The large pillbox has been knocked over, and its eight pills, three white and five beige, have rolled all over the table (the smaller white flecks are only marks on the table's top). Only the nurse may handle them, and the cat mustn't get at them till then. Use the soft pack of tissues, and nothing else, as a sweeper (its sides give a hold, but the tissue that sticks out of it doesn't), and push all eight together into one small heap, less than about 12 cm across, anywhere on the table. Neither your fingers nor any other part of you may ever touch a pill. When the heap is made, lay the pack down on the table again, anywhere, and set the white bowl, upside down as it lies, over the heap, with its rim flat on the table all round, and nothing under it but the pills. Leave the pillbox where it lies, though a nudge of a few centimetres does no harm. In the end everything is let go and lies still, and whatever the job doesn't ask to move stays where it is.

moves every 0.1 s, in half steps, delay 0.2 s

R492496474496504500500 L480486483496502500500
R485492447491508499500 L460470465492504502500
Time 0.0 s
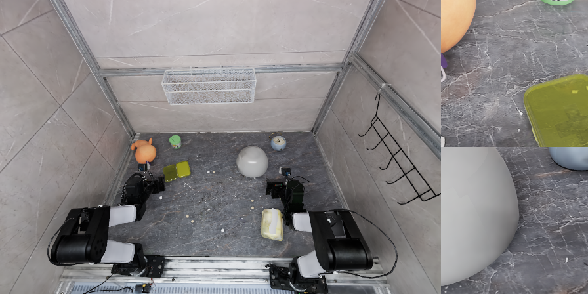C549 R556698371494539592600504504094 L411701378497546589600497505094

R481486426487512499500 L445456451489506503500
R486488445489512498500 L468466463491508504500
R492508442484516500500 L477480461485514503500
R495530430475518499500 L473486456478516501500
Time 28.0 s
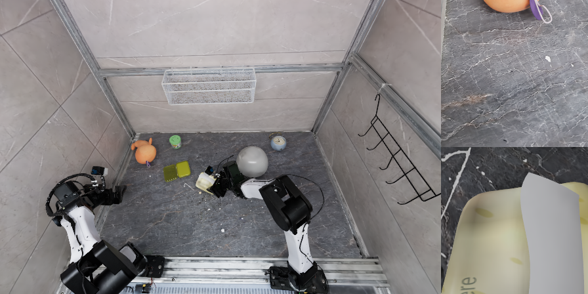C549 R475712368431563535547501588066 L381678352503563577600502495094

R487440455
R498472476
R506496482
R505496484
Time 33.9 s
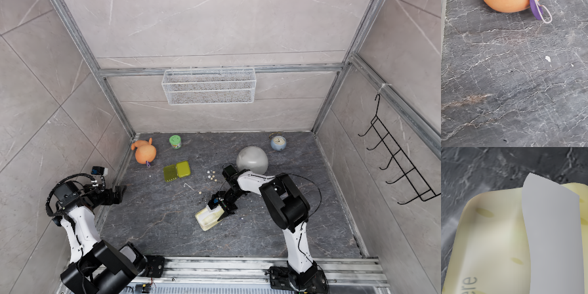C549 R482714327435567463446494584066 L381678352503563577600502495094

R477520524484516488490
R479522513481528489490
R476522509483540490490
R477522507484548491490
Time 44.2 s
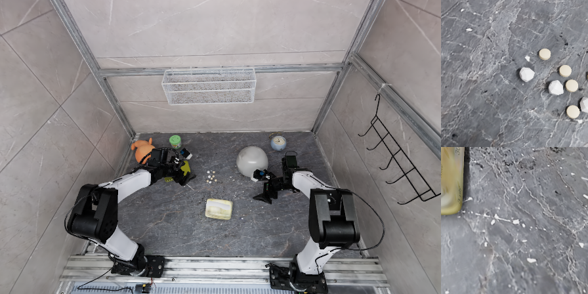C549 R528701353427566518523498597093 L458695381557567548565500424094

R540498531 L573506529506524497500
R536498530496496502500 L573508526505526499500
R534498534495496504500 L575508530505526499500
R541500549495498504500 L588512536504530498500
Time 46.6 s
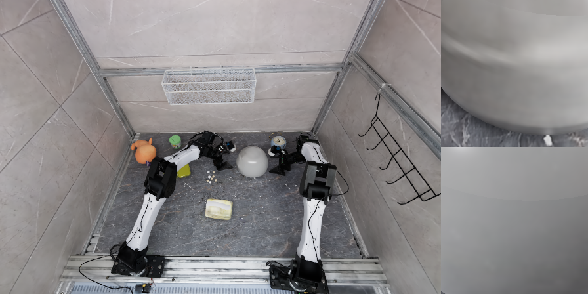C549 R555714395426565518523499597093 L509712404575565514515504401094

R499500495490500506500 L515524483493508500500
R497498489490500506500 L510520483493506500500
R495496488492500505500 L509516484496506500500
R495496488492500505500 L509516484496506500500
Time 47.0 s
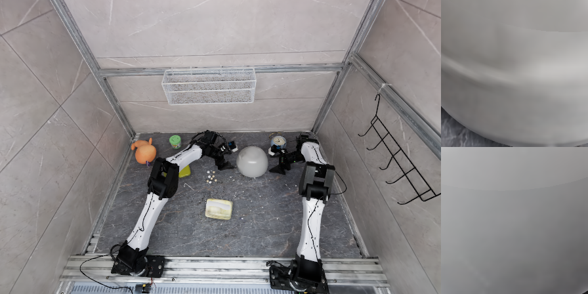C549 R556715397426565518523500597093 L511713405575565512512503401094

R495496488492500505500 L509516484496506500500
R497496489494500503500 L508516486496506500500
R497498494 L506514490496504500500
R499498497 L503506495
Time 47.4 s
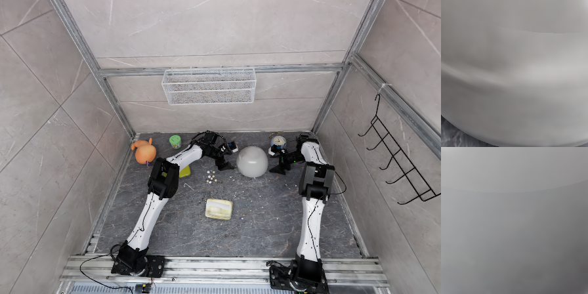C549 R555715396426565516523502597093 L511714404575565510511503401094

hold
L501492503
L500492504
L500492504
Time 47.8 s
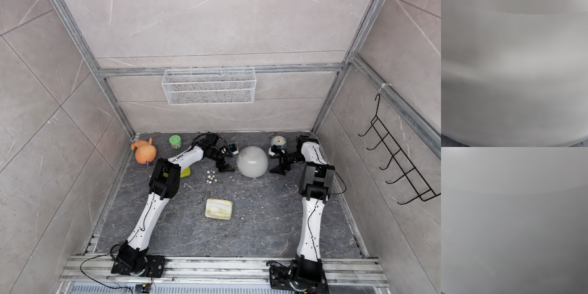C549 R555714395425564515523504597093 L512716402575565507509500400094

L500492504
L499494502
hold
hold
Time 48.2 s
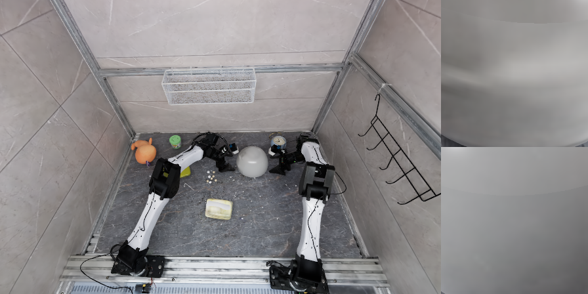C549 R555714395425564515523504597093 L512715402576565508509501400094

R487506499 L514504496
R473510498502502501500 L526510492
R474512496 L526510492
R469496501502504501500 L532510493501496498500
R466484506504504498500 L531512499500492500500
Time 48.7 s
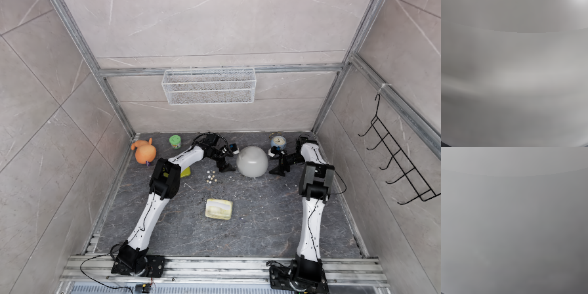C549 R554717394424564516524505597093 L513715402576565507509501400094

R462484505 L525516505500490500500
R462482505502506501500 L519518507498488499500
R466480506503510502500 L517518507499484497500
R472478504502512504500 L514520508499484497500
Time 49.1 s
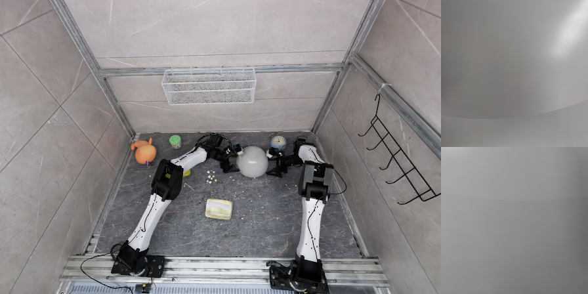C549 R551718395424562517525504597093 L519714400577563508509502400094

R476474505503510502500 L511514504498484499500
R475470506503508502500 L514494504502486497500
R476470505 L514488504504490498500
R476470502 L511484504505492499500
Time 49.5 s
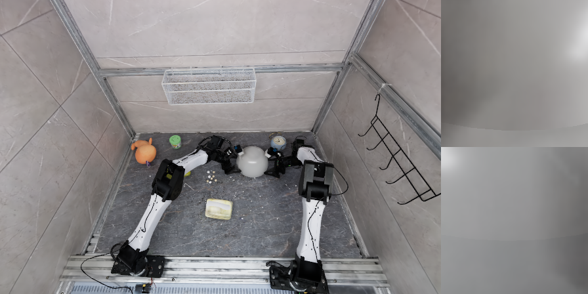C549 R549718395424561522530504595093 L520717401578562511514499401094

R476470502 L512478503505494499500
R477470500 L512478503505496499500
R477470500 L512478503505496499500
R477470500 L511478502505496499500
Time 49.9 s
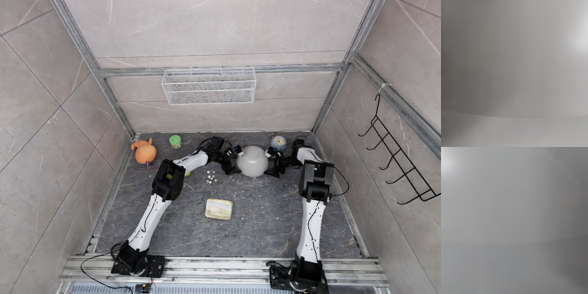C549 R549718396424561523533505594093 L520718401577562512516499401094

R477472500 L511478502505496499500
R478474498 L511480502505498499500
R480482498 L511480502506500497500
R481494496 L512482500505502496500
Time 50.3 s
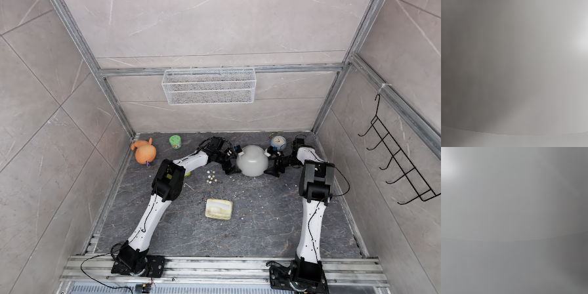C549 R549716396425561525534503594093 L520718401576563514518499402095

R483502493497496505500 L512482500505502496500
R486506492495496504500 L513484498505504496500
R486506492495498504500 L513484498505504496500
R486506492495498504500 L512484500505504496500
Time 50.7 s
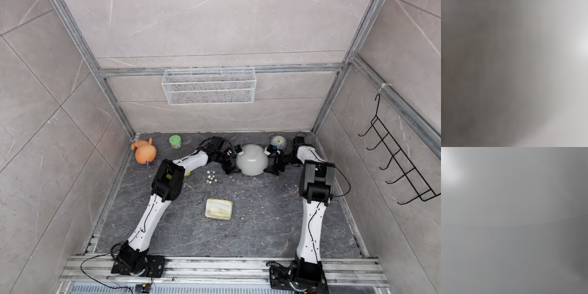C549 R549714397425561526534501594094 L519718402576564515520499402095

R488506493495498504500 L512484500505502496500
R488504493497498505500 L510484499505502496500
R488504493497498505500 L510484499505502496500
R488504493497498505500 L510484499505502496500
R488504493497498505500 L512484500505504496500
R488504493 L512486500503504495500
R488504493 L511484502503504495500
R488504493497498505500 L512484500505504496500
R488504493497498505500 L512484500505504496500
R485496494 L512478500503504495500
R484488495497498505500 L514470499503504495500
R485470494 L514452499503504495500
R485454494 L514436499503504495500
R484444495 L515426502506502494500
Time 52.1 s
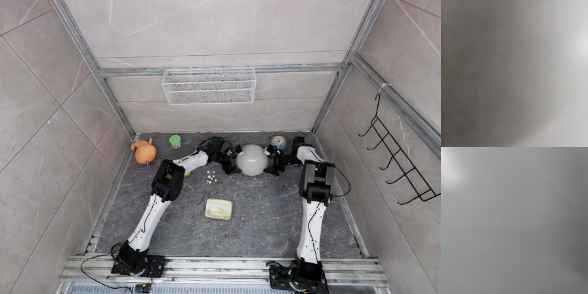C549 R548714397425562526534501594094 L519718401575564515520499402095

R485438498 L516418505507502492500
R487444499 L516424505510502492500
R487454499 L519436504507504492500
R486468496 L517448503507504492500
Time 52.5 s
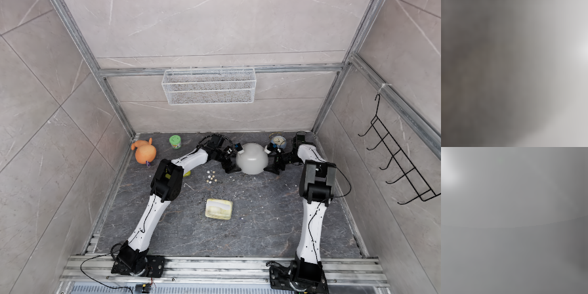C549 R548709397425562525534502594094 L519713401575565514520499402095

R486476496 L517458503505504491500
R486480496 L518462501505504491500
R486480496 L517462503505504491500
R486480496 L517464503505504491500
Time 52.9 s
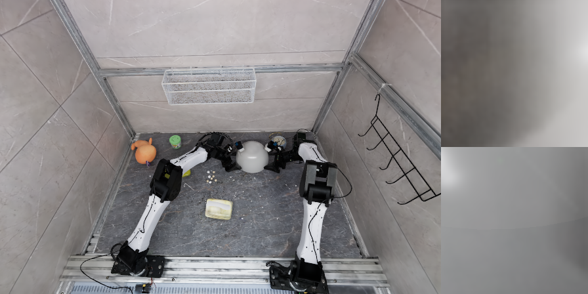C549 R548707397425561525534502594094 L519711401574565515520499402095

R486480496 L517462503505504491500
R488480497 L519462504506504490500
R488480497 L519462504506504490500
R488480497 L519462504506504490500
R488480497 L519464504506504490500
R488480497 L519464504506504490500
R488480497 L519464504506504490500
R488480497 L519464504506504490500
R500500500500500500500 L500500500500500500500
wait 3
R483478502499498502500 L502468504503502495500
R467454504500496504500 L505436508507504488500
R447448495 L486428501507504488500
R431444487 L467424492507506488500
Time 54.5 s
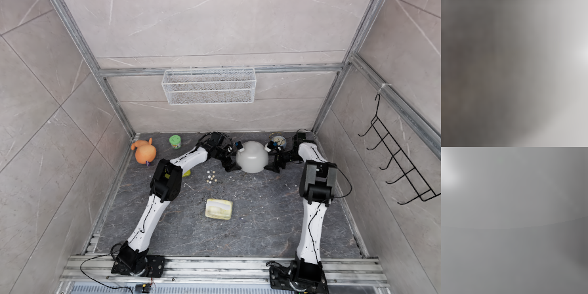C549 R548707397425562525534503594094 L519711401574566514520499402095

R411458473 L448438479506506490500
R401474467 L440454472507506488500
R417488475 L457468479505508487500
R419494480 L460472486509508484500
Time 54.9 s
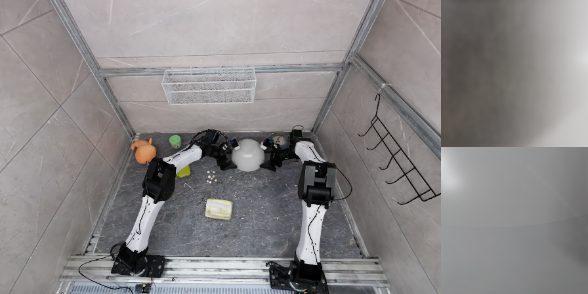C549 R540700394425561525533502594094 L511704399573567515521499402095

R419492480 L459470487511508481500
R428490481 L467468485510508483500
R421482484 L460460488511510481500
R418480486507500504500 L457456491514510480500
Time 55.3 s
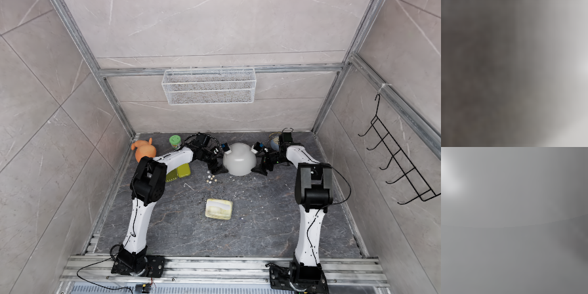C549 R529702389425562523533505594094 L500706393571569514522497403095

R429484484 L467460490512510479500
R420486483 L460462486512510479500
R418486482504500505500 L457462486512510479500
R427488485504500505500 L468464488509510480500
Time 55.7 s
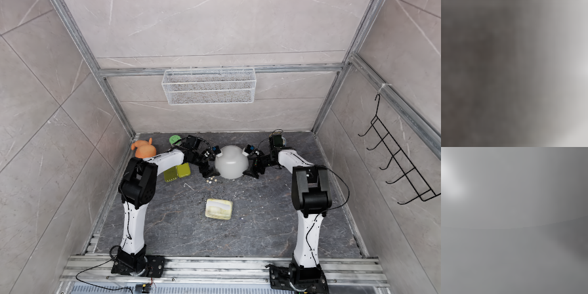C549 R519701385426563523533505594094 L490705389571569515522498403095

R421484484507498504500 L461464487509510480500
R415484483508498507500 L456462484510510478500
R423486480506498506500 L465466481508510479500
R423482485508498507500 L463464483508510479500
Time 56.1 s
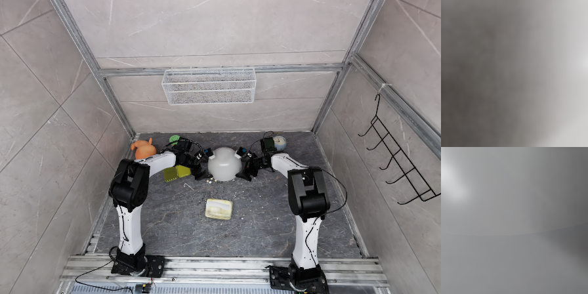C549 R509701382426564523534505594094 L480705386571569516523500403095

R425480486508498507500 L467464485508512479500
R426488484508496507500 L466474482503510479500
R429492486509494508500 L469482482500510479500
R442500492511492509500 L483498485500508479500
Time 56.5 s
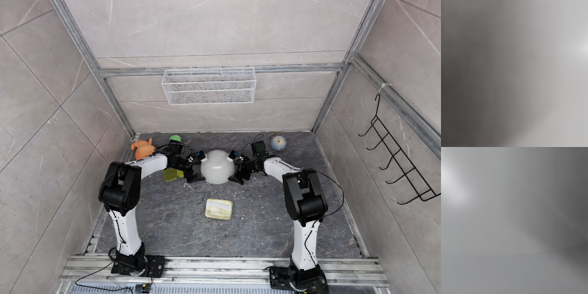C549 R501702378428565523536507593094 L471704383571568517522502402095

R452508495513492510500 L494510487500508479500
R462516501515492511500 L504520493500508479500
R467524509516492512500 L509526501502508480500
R469530514516490512500 L511532504502506480500
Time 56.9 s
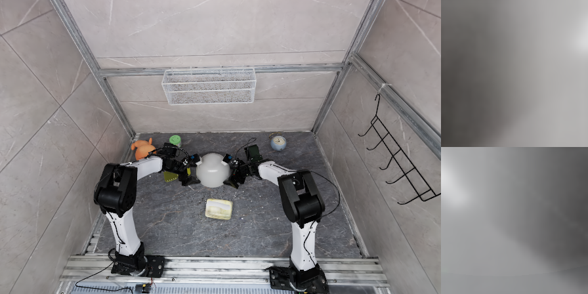C549 R496706375429566522537508593094 L466706380572567517521502402095

R469538514515490511500 L511544504499506481500
R471540511513490510500 L511550502494506483500
R472534509513490510500 L512550500492506482500
R473522510515490511500 L507540500494506483500
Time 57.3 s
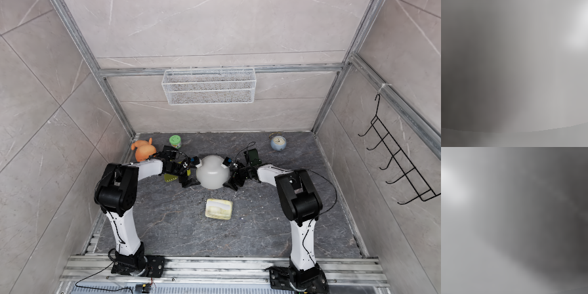C549 R495712375429566524537507592094 L466710380573566519520506402095

R476514509515488511500 L503534499494504483500
R485504510515488511500 L493524500493504484500
R493498508515488511500 L484518500493504484500
R508488507515488511500 L470512499492504486500
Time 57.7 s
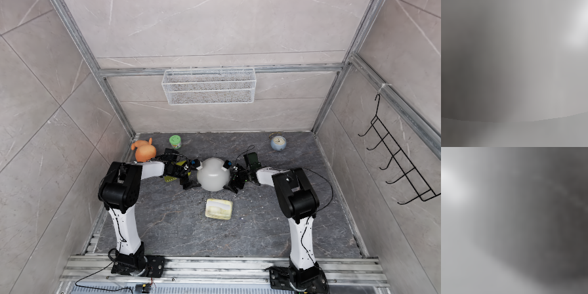C549 R496716375429566524538507592094 L467714381574565518519506402095

R520482505513488513500 L456510500490502489500
R541458510512490512500 L439494501488500493500
R562436513513496510500 L428474500484500495500
R581402524516502505500 L422446491481500496500
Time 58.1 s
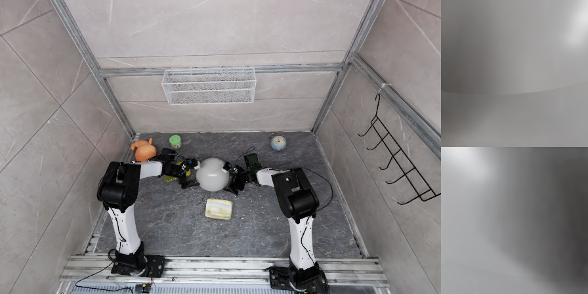C549 R495717372426565520533509594094 L465712382577561519517509402095

R598378539519510499500 L412426481478498498500
R590410548517514494500 L428452469472496500500
R571448553516514493500 L449488461469498501500
R555488549514514492500 L465528454465498500500
